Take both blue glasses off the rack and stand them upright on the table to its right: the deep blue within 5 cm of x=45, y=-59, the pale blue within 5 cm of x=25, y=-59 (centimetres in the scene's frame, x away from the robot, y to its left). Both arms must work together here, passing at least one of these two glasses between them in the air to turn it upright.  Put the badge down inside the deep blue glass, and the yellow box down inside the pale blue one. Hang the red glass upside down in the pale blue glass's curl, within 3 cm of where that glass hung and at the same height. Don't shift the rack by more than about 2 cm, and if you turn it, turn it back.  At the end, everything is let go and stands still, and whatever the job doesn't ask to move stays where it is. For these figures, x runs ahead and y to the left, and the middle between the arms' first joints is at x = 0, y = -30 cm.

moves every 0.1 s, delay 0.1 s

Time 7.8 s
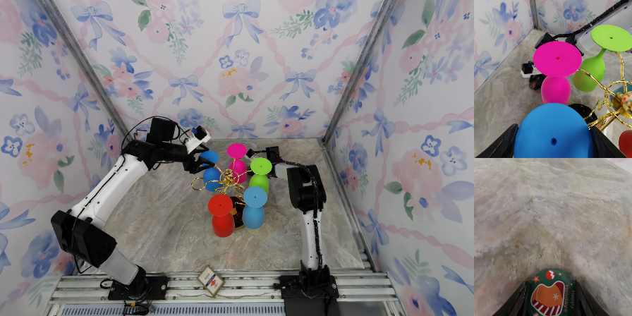C551 R512720408437565543558501582048 L474644366579554529535499406074

R509477492 L504490488503500503490
R513471490 L505493485504499505490
R515466490 L504492484505499505490
R515463492504499501490 L505490485507499505490
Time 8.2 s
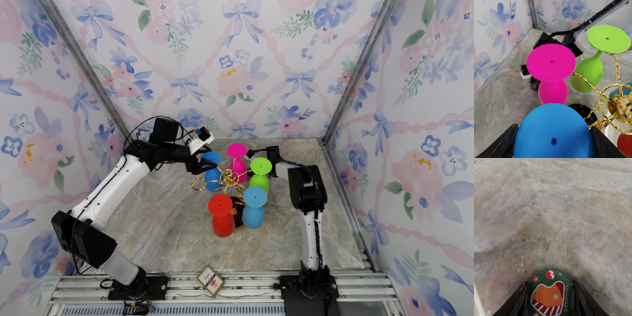C551 R513720405438568539558505581048 L477644364578556529534501406074

R516459497507499502490 L506490487507499506490
R512460502509499502490 L507493489507498506490
R507460507511498503490 L507494490507498507490
R502460510512498503490 L506492491508498506490
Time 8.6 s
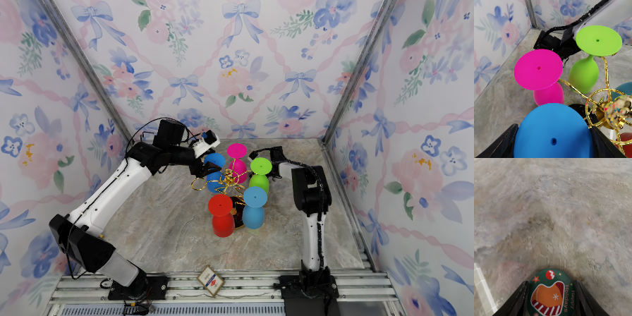C551 R517719400440571536559509580048 L481643361575558531533508406074

R501460511512498503490 L506490491508498506490
R501460512512498504490 L503489493507499504490
R501460512513498504490 L499488494505499502490
R501462511512498504490 L495489497504499501490
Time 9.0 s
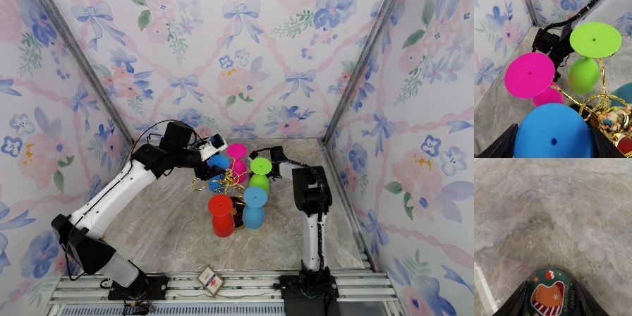C551 R518718400440571536558508581048 L484643359572560534533514407074

R499470509510499503490 L494489497504499500490
R498483506506499502490 L495489497504499500490
R497496502 L495489497504499500490
R498504499 L496490497503499500490
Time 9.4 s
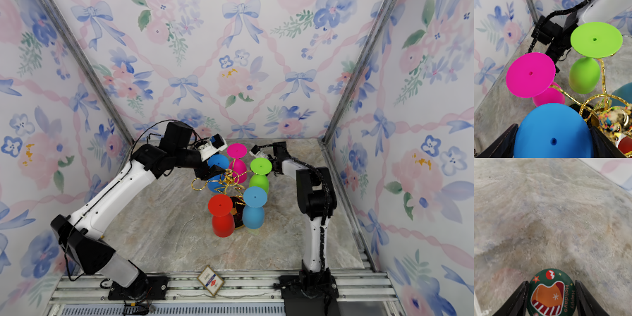C551 R518709403438565543558501582048 L484642359571560536533515407074

R499505499 L497494497
R499505499 L499498499
R499505499
R499505499
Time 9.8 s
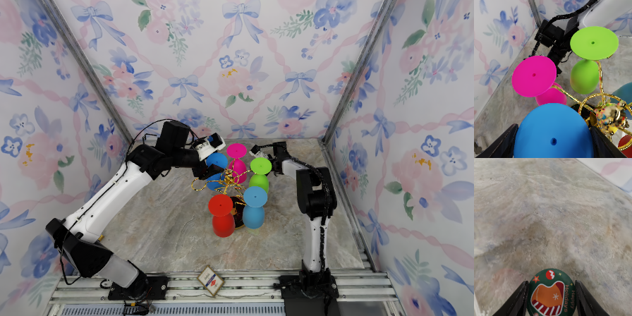C551 R518708403437565543557501582048 L483640358571559538534518408074

R500504499
R500505499
R501505499
R501504499
R501504500
R500504499
R500504499
R500504500
R501503500
R501502500
hold
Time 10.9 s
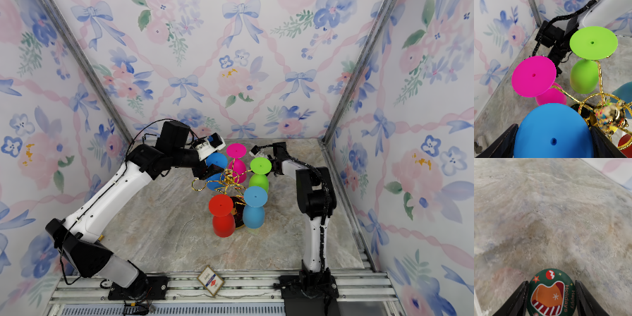C551 R518709403437565542557502582048 L483640358571559538534518408074

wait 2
R504491497501501500490 L505501502499500501490
R508481494 L509500504498500503490
R512463489503501502490 L511501509496499506490
R516440487505501503490 L510505514495498508490
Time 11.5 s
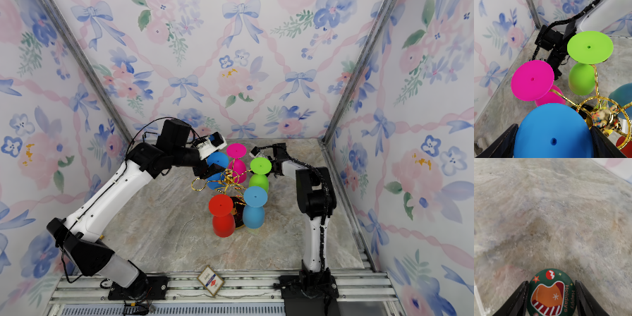C551 R518711401438567541558504582048 L484638358571560537533518407074

R516419487508501504490 L503511520493497510490
R513410486509499505490 L498514523493497511490
R508414482507497505490 L491514524494497509490
R506418480505497506490 L485515522496498506490
